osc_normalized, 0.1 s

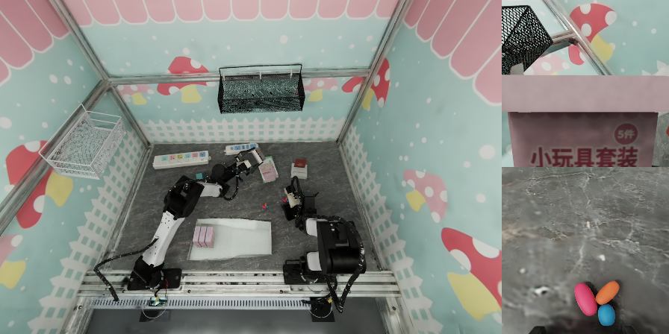R 297 -258 15, 68 30 -67, 37 -93 -4, 44. L 468 -120 182, 35 -86 37, -60 -51 -62, 65. Camera -152 -93 922, 60 0 -80, -3 -100 -2

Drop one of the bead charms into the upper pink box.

[0.009, 0.001, -0.014, -0.001, -0.007, 0.008, 0.05, -0.001, 0.000, -0.003, -0.001, -0.005, 0.001, -0.31]
